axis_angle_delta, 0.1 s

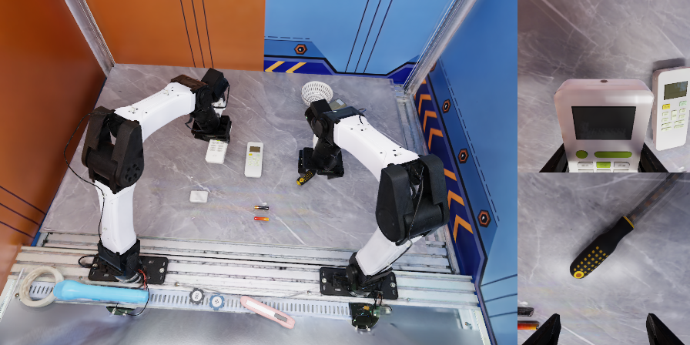R 280 -191 90, 3 3 -100, 0 -100 -3, 74. L 389 106 84, 14 -16 -98, -13 -98 14, 54. Camera -162 -40 842, 50 2 -86, 6 -100 1

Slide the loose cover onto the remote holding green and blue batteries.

right position: -0.8 -0.4 0.5; rotation: -0.62 0.78 -0.08 2.5; gripper: 7.5
left position: -1.6 1.2 -3.8; rotation: 0.57 0.68 0.46 14.5; gripper: 1.3
